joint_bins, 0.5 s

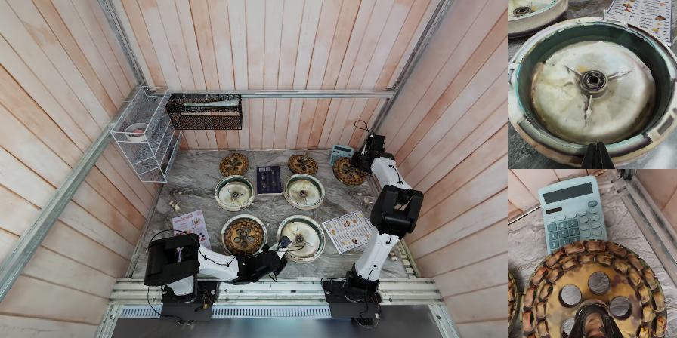R joints -14 115 98 -35 -1 16, 514 -437 149, 59 -14 -79, -45 -87 -18, 15. L joints -80 91 30 27 -25 -16, 133 -61 66, 54 -67 -51, -78 -63 1, 0. Camera -138 49 907, 64 1 -77, 0 -100 -2

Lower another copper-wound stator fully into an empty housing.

131 92 102 117 113 104 0 128 128 128 128 128 128 0
